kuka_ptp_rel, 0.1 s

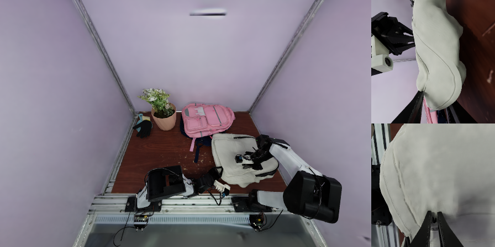R joints -13 80 52 -72 -16 -106, 188 -301 86, -9 31 -95, 100 4 -8, 9. L joints -77 118 43 60 -23 86, 171 -150 71, 58 -77 -25, -13 22 -97, 33. Camera -51 61 790, 64 1 -77, 0 -100 -1

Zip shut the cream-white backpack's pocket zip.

R: GRIP(3.0)
L: GRIP(0.0)
